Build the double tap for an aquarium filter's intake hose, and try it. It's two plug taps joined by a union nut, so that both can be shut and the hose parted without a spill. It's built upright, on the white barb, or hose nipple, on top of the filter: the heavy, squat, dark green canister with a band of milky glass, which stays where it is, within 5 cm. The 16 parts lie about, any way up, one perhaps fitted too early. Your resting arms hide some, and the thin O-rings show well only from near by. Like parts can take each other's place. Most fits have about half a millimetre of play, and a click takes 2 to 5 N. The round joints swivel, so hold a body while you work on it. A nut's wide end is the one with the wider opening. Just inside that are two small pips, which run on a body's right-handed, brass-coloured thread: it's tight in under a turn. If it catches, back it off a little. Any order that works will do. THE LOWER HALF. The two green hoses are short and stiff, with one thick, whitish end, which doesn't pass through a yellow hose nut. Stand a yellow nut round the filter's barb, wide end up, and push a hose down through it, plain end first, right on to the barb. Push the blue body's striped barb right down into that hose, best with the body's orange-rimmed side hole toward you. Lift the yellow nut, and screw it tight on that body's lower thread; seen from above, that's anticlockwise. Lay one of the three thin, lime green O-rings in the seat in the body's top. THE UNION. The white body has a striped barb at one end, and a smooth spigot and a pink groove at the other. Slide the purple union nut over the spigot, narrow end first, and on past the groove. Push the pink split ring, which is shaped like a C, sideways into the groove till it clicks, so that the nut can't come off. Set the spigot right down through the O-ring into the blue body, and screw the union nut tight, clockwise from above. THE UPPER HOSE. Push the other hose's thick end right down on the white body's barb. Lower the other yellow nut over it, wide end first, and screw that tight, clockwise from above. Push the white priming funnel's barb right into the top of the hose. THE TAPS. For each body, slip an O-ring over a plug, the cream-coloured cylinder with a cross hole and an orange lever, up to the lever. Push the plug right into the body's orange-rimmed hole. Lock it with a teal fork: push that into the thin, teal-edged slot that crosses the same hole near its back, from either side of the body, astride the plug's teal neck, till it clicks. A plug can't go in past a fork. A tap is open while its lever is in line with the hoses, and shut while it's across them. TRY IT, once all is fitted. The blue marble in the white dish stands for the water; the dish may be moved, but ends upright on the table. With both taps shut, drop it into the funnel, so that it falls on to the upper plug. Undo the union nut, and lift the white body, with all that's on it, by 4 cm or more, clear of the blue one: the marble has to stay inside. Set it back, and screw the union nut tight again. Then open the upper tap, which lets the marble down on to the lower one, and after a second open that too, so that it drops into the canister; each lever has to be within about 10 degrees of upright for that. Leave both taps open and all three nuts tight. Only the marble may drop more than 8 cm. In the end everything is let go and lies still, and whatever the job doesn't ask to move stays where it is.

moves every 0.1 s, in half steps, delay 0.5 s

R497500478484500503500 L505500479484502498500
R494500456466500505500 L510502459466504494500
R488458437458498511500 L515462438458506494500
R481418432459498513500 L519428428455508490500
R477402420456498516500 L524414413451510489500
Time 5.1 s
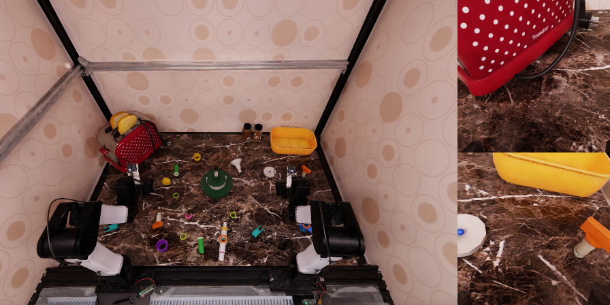C550 R572704380516548587597478494089 L399701380481543588598509517090

R474412404448498520500 L528424395443512488500
R471430388440498521500 L531440382434512488500
R469432381438496521500 L531444375432514489500
R469426377438496521500 L532440371433514487500
R469418377442498520500 L533432370434514488500
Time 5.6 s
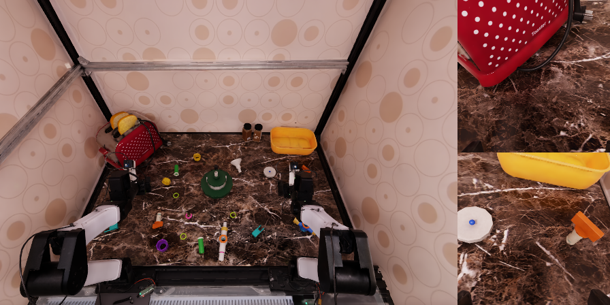C550 R571692373514558580598480497089 L401689374484554583599509513090

R473410389448498520500 L531422382443512488500
R477410401454498518500 L528418395448512490500
R481420421461498516500 L523428415456510491500
R483426435468500512500 L519436428464510494500
R489462447475500510500 L515470444472508495500
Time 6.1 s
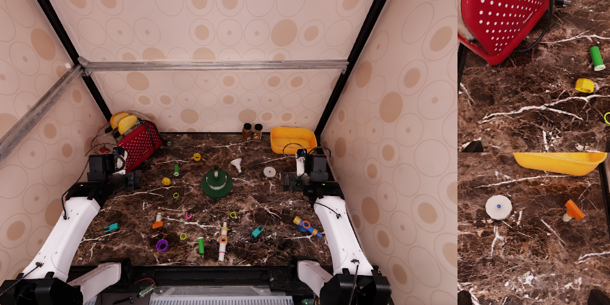C550 R568668360507576564599490502089 L405666360493574567600505505090

R491490459482500509500 L511496457480506497500
R492510468485500505500 L509514467484504498500
R493506478490500505500 L507510479490504499500
R494502487494500504500 L507506487492504499500
R494500492 L504504489494504498500
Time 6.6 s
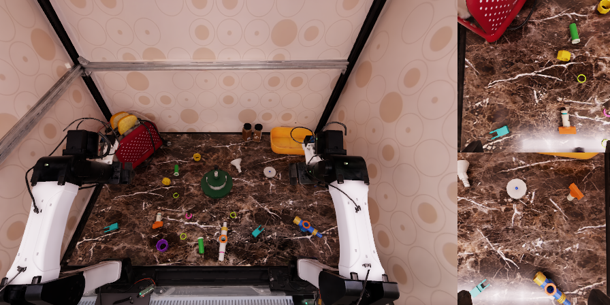C550 R565646350500586551600497504089 L408645349499585552600501500090

R495496496 L505502493
R496496499 L503498497
R500494500
R499496502 L499496502
L499496502
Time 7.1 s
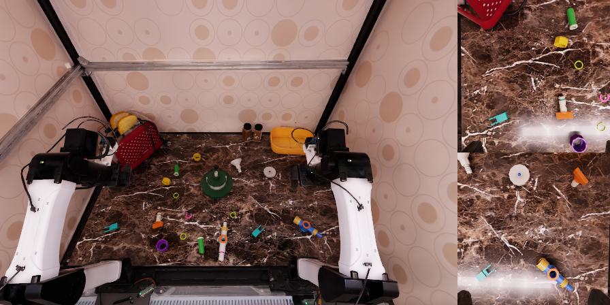C550 R564646346499589545600499504089 L409646345500589546600500499090

hold
hold
hold
R477496498 L523496500
R453494496504498501500 L545492499503500499500
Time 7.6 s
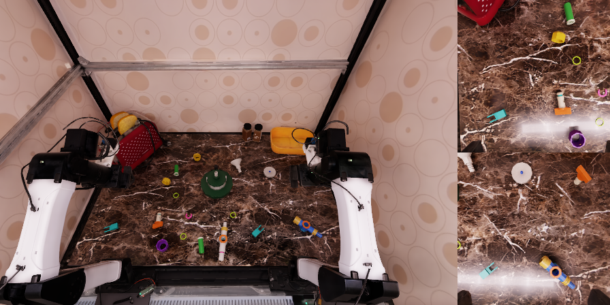C550 R564646345497590544600501504089 L409646344502589545600500497090

R429490496506494502500 L568488498505504498500
R423486496508492503500 L573488498506502496500
R433484498509494503500 L566486498508502496500
R432480500511494504500 L565486502508502496500
R430480501511494504500 L568486505508504494500
R427480504511492504500 L571486508508504494500
R426482506511490506500 L572486506508506494500
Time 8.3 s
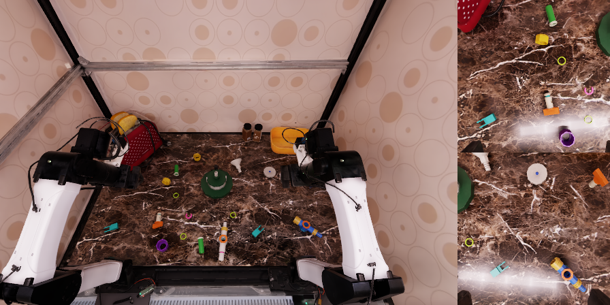C550 R552646345492589544599503512089 L421645343508589546599498488090

R432486506509490503500 L568484507510506495500
R439486506509490503500 L559486508510506495500
R449486506509492503500 L548486508510504497500
R471490509508498501500 L528488512507500498500
R478490509508498501500 L523490512507498498500
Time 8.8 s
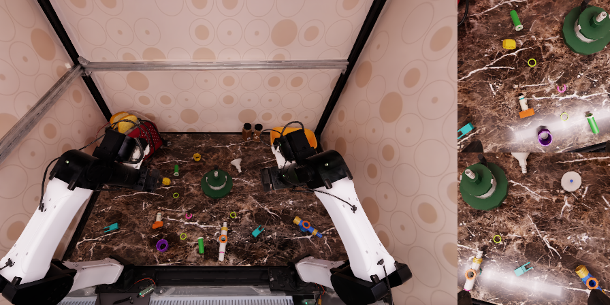C550 R537643342484588546597506522089 L436643341515588546597495477090

R478490509506498500500 L520492509507498498500
R475490506506496500500 L523492506507500498500
R477492507506496500500 L521492507507500498500
R481494506506496500500 L518492510507500498500
R483494507506498500500 L518492510507500498500
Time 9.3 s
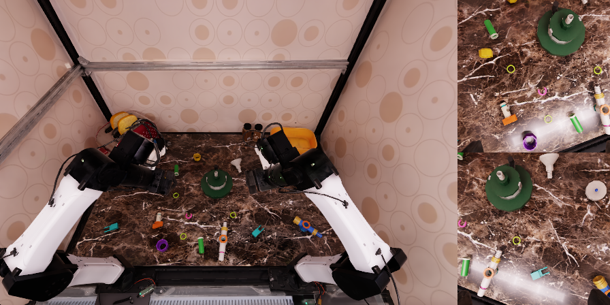C550 R526642341478587545595508531089 L447642340521587545595493469090

R481492506506496500500 L518492510507500498500
R481492506506496500500 L518492508507500498500
R488492509506498500500 L511492510506498500500
R492494510506500500500 L507494511506496500500
R497494509506502500500 L502494513506494500500
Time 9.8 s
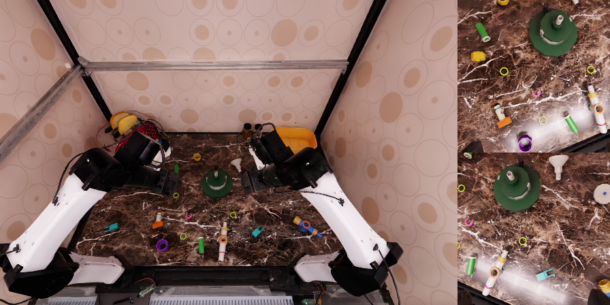C550 R521642341476586544593508535089 L452641340524586545593493465090

R497494509506502500500 L500496511504494499500
R497494509506502500500 L500496511504494499500
R497494509506500500500 L500496511504496499500
R497496508506500500500 L499496508504496499500
R500496506 L500496506
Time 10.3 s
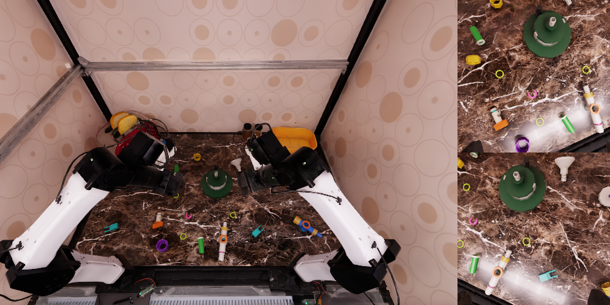C550 R519641340475586544593509537089 L454641339525586545593492463090

L501498504
hold
hold
hold
hold
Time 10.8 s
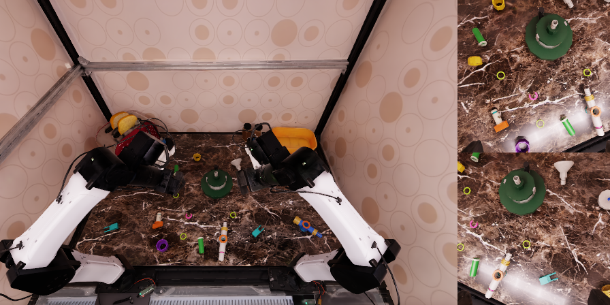C550 R519641341474585546593508536089 L454641340524585546593493465090

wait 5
R485524488490506499460 L508512526503502497465
R469546481482512498460 L515522554508502494465
R467548480482514498468 L517526555508504496481
R462560482477516494488 L514538562505502498500
R459566484475516493494 L514542564
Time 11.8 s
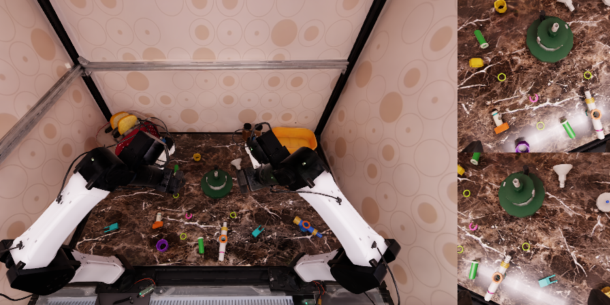C550 R519640342475585547593508536089 L454640341524585547593493465090

R452574479473516493500 L509552571503500499500
R467558486479514493500 L509540554
R464554483480512495500 L509540552503500499500
R457554479478512497500 L506540555503500499500
R447568471472510495500 L501550564502498501500
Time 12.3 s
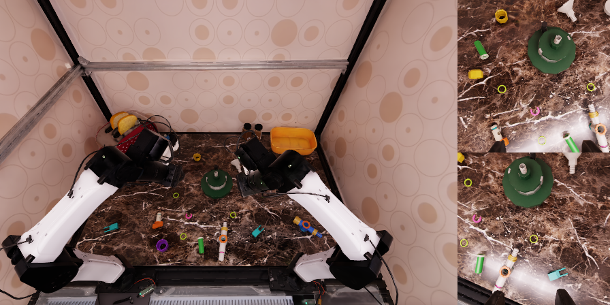C550 R513647338477589540594509534038 L456644349525583550594493466055

R454562475474508495500 L502548554
R454564473472510495500 L502550554499500502500
R454564469472510495500 L503550558500498500500
R447572464470510494500 L500556568499496502500
R459560471475508493500 L499548551
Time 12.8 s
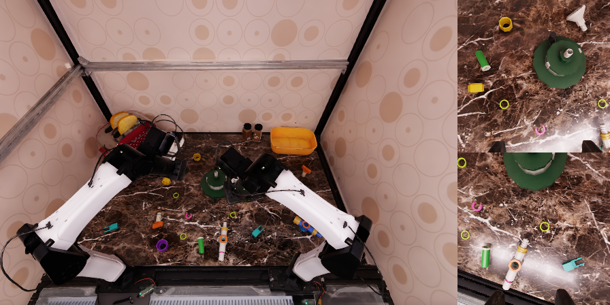C550 R503659334483594528595509529038 L457653361522582552595494469055

R462562470474508491500 L499550551
R459562467474510491500 L498550554500500500500
R450572461470510489500 L498560565500498500500
R462556470475508491500 L500552549
R462552470475508493500 L500552549497498501500
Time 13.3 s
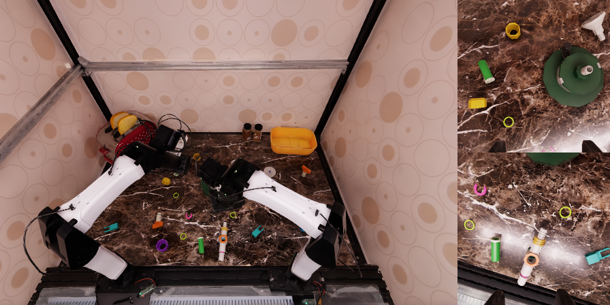C550 R495669329486598516596509526038 L457662371519583552596496471055

R458550468473510493500 L499550552
R450562461470510489500 L496558566499496502500
R463550468476508490500 L497542552
R464550468476508490500 L500536555502498501500
R462546470476508490500 L502530562504498499500
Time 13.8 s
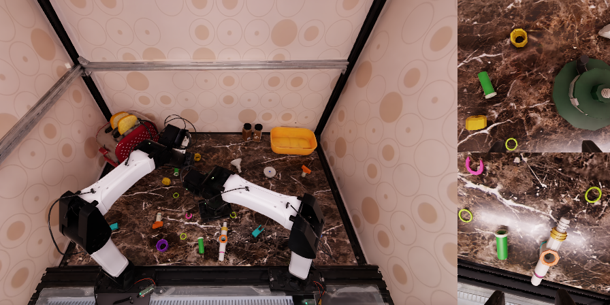C550 R487681325493600502597507523038 L457671382517584552596497474055

R454554467472508488500 L499536576504496499500
R467562467476506485500 L496554579502496501500
R483560471481504487500 L493560576499494502500
R493548477487504489500 L494554572
R497530484491504490500 L495548570501496503500
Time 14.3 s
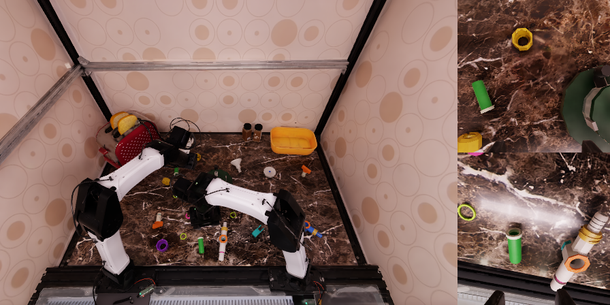C550 R478692321496599490598506520038 L458682391514585551597498476055

R505524485491504490500 L495542564
R510520484491504488500 L493536557501496503500
R509514486493504491500 L492534546
R512514485493504491500 L491524533
R512514485493504489500 L489522526
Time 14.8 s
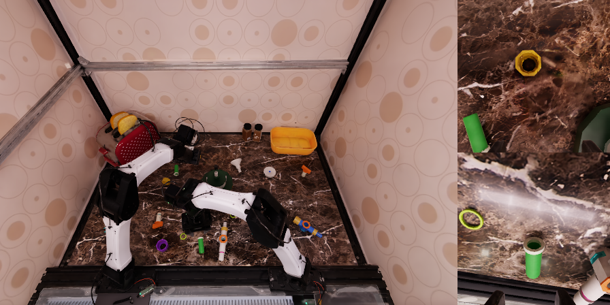C550 R472701318500598482598504520038 L458693404511586550598499480055

R512514485493504489500 L488522523
R513512488493502491500 L488520523
R509504493496502494500 L488524521497498501500
R507498498 L489524519
R504498499 L489522519
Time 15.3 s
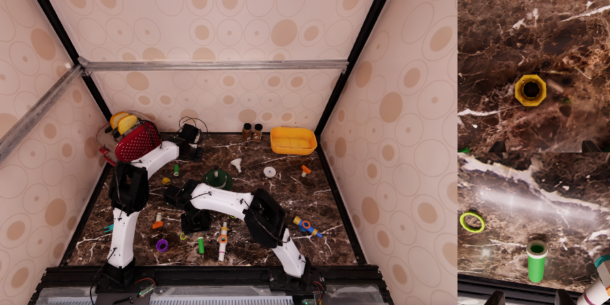C550 R471702318500598482598504519038 L459700412510586550598500481055

L487524514
L485520512
L487516508
L489512507
L489510507
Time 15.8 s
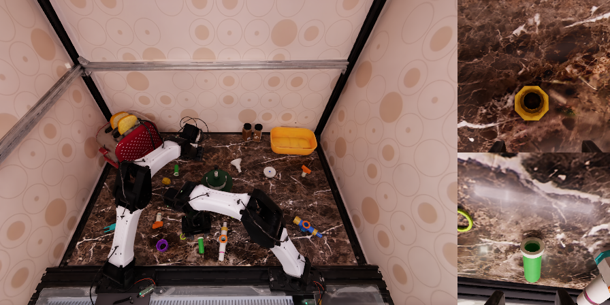C550 R473704316504598479598500517038 L460703416510586551598500481055

L489510507
L490510505
L493508502
hold
hold
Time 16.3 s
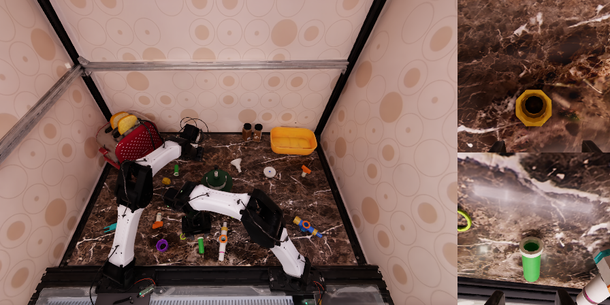C550 R473704316504598479598500517038 L459704416510586550598500482055

L503498497
L503500497
L503500497
hold
hold
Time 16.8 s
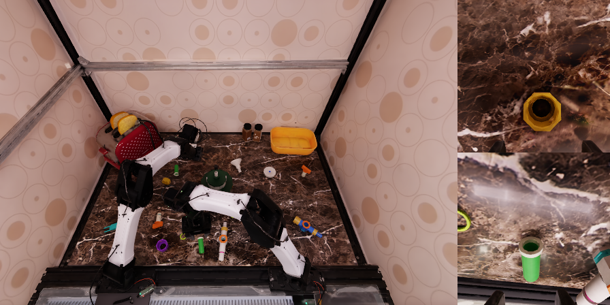C550 R473704316504598479598500517038 L458705417509586550598500482055

hold
R491514501501500504500 L507520511
R487528502502500507500 L509536522502502501500
R483532500502500507500 L510544525503504499500
R485532499502500507500 L506548519500502500500
R486530497 L506534519
R492530493499500502500 L505522523
R492526493 L503514522504500499500
R489518494 L502508518
R493522491 L502504513
R495522490 L499502508
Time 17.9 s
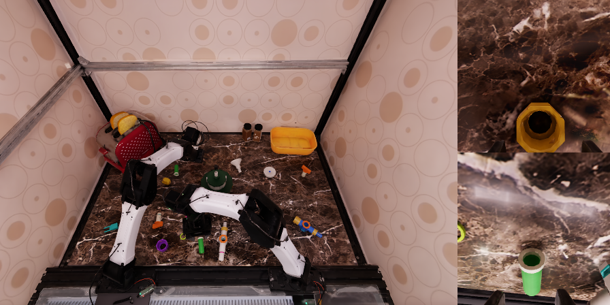C550 R473709316503598479598501517038 L459713420508587548598501481055

R498526489497500497500 L499498508
R498524487 L499498508
R498522489 L499500508
R497522490 L499500508
R496518492 L498500506
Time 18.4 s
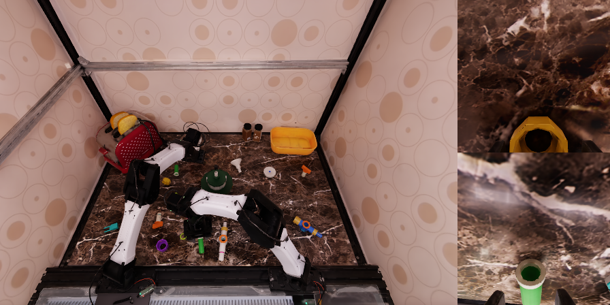C550 R473712315502598479598502517038 L459716421508587548598501481055

R494514494 L499500504
R496514494
R496514494
R496514492
R498512495
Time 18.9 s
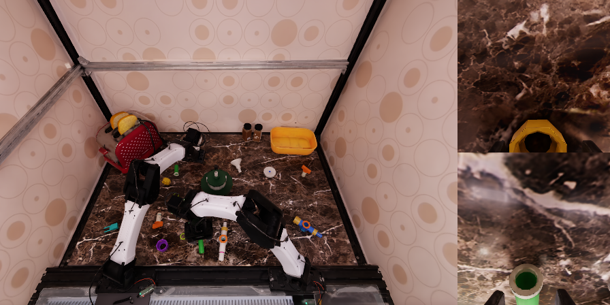C550 R474714314503598479598501517038 L460716422509587549598501481055

R498508495
hold
hold
hold
hold
R500500500500500500472 L500500500498500499472
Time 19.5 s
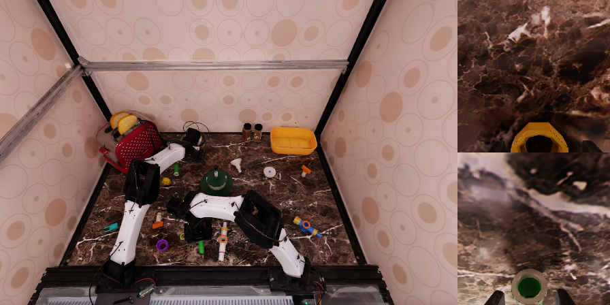C550 R473715313503598478598501517038 L459715422509586550598501481055

R500500500500500500472 L498500499498500499472
R500500500500500500485 L499502497498500499485
R500500500500500500491 L498504495497500501492
R500500500500500500492 L500504494497500501492
R500500500500500500492 L500504494497500501492
L499504496
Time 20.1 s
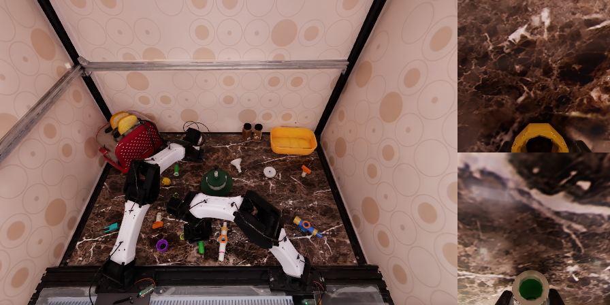C550 R473715313503598478599501517022 L459715423509586550598501481038

L499502496
R507484498499500497490 L499492491496500501490
R512468496498500493490 L496480486493500502490
R515452505503498497490 L504462482493504502490
R510436518509496503490 L513444481496508501490
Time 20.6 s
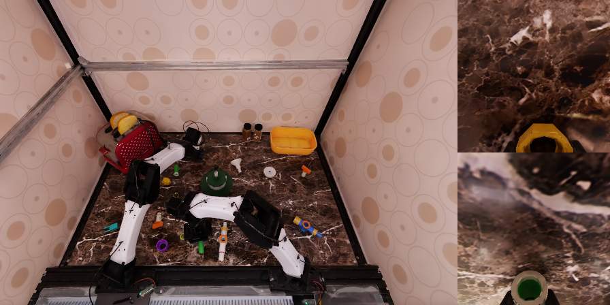C550 R473715313503598478599501517019 L459715423509586550598501481035

R517428536516494514490 L529428478501514498490
R523414550526492524490 L538418471503520497490
R538408560532490530490 L553404457505526498490
R550412568536490532490 L564384450508530496490
R555420574537490532490 L570374440510534495490
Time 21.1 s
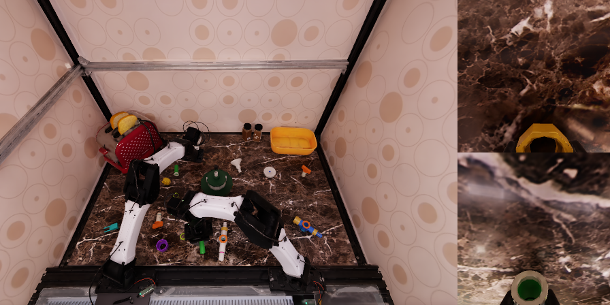C550 R475714313506597477598498517019 L459714421508588546598501481035

R554424576541488533490 L569380431508536494490
R548428576541488533490 L562396426506536494490
R540430573541486533490 L556412424506536496490
R526440566538486530490 L545430433503530497490
R527442569539486533490 L545434431505530498490
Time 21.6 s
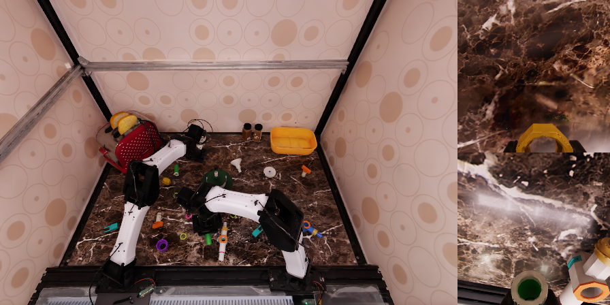C550 R482702319495599488598507520019 L465707415513590543595501469035

R530440572542486536490 L546434429508532496490
R521446560537488532490 L536440440508526496490
R517440567542488536490 L538438439508526494490
R515440573546486539490 L537440437509526493490
R520442581551486541490 L536448432509528493490
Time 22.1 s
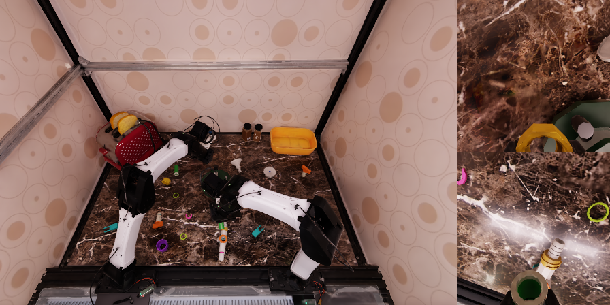C550 R493693329479598505595519525019 L476693404523588541587500451035

R521436590556486545490 L540446434512528491490
R511436591562484547490 L534460452514522490490
R504436592564484546490 L526476467514516490490
R499440593566484546490 L516494478511510493490
R497438594571484546490 L509502486506506494490
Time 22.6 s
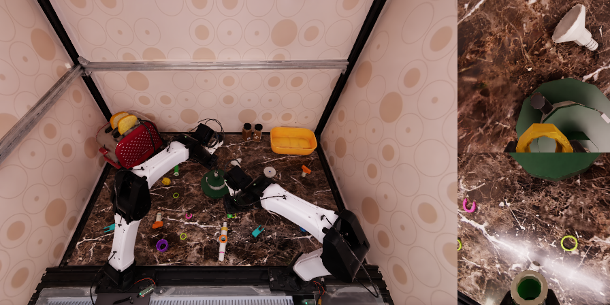C550 R502688340463591521590529531019 L483689392529589536578500438035

R496442592571486546490 L510490491506504494490
R492442588571486544490 L507488492506504496490
R487448585566488540490 L508478496508502496490
R487454578563488537490 L507476498508502496490
R488454570560490534490 L507476498508502496490
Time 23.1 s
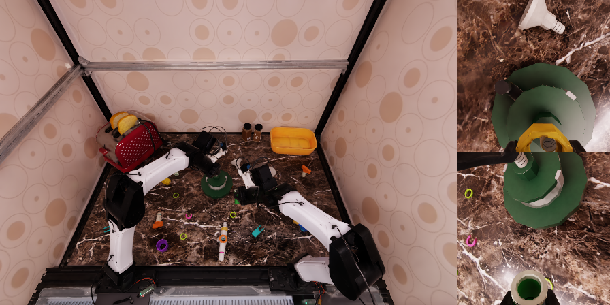C550 R509688354445573540582540540019 L486690384533588534571500430035

R490454564559492531490 L507476498508502496490
R488456557556492528490 L507476498508502496490
R490458554552494527490 L505478498506502496490
R490462545545496522490 L502480501506500496490
R494462536538498520490 L499488502
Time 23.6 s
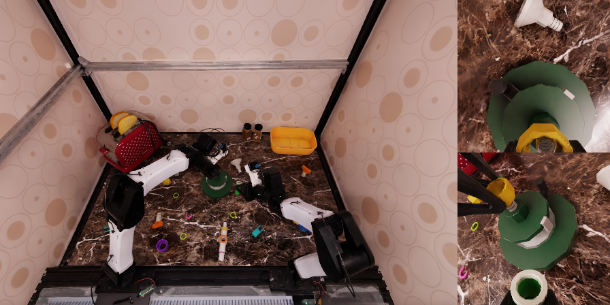C550 R511693366431550552572546551019 L486691383534588533571499429035

R496460530533498516490
R498458525530500512490 L497504501
R499464521524500510490 L498506499
R500468519523500508490 L498506499
R500474517519500507490 L498504499
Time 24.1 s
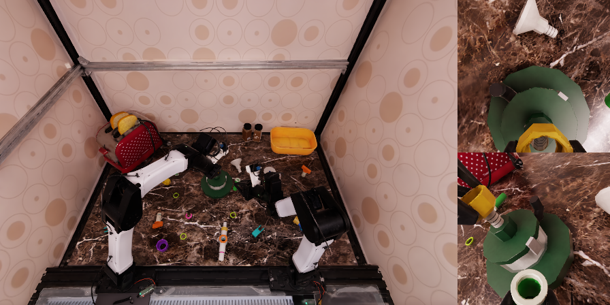C550 R509700374425533557566545560019 L487688383536586536570500429035

R499478515517500506490
R498478516517500506490
R498474516517500506490
R501470515517500506490
R500462517519500507490
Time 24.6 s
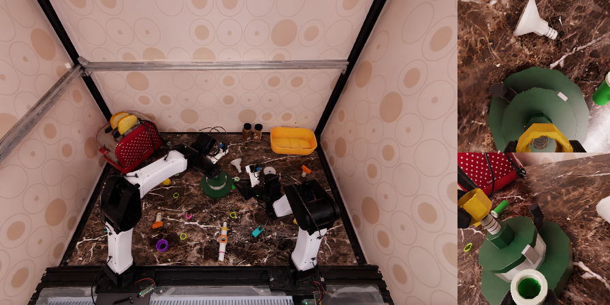C550 R508701375424528558564545563019 L487688383536586536570500429035

R501460515519500507490
R501462515517500506490
R501464515515500505490
R502468513513500505490
R500474511511500504490
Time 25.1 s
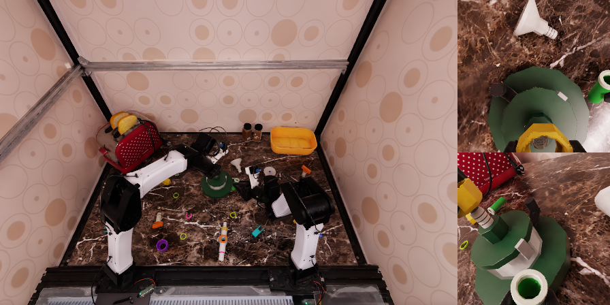C550 R508704376424528558564545562019 L487688383536586536570500429035

R499480508508500503490
R498486506
R501494503
R500496500
hold
